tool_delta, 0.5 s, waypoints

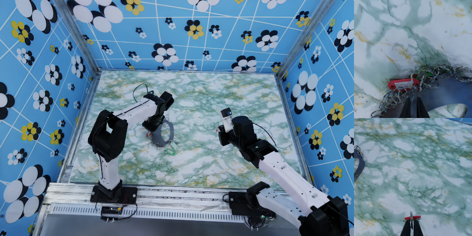R 193 767 387, -29 66 70, 92 -1 38, 3. L -137 867 446, -25 96 10, 53 5 84, 8. Camera 918, -1 87 50, 100 1 0

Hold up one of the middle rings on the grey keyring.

R500500500500500500497 L507502502503508478499
